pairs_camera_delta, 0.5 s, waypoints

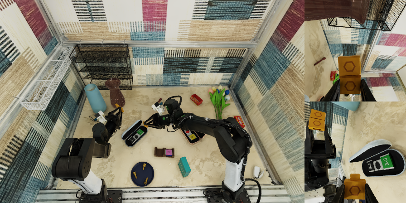R -28 126 860, -90 24 36, 43 40 81, 31. L -181 52 859, 35 -75 56, -6 -61 -79, 31. Camera 875, -1 -63 -77

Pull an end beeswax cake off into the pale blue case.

R: position x=-16 y=+20 z=+13 rotation rx=+11.6 ry=+12.5 rz=-13.2 grip=-31 | L: position x=-56 y=+2 z=-14 rotation rx=+1.6 ry=-5.4 rz=-5.8 grip=-31
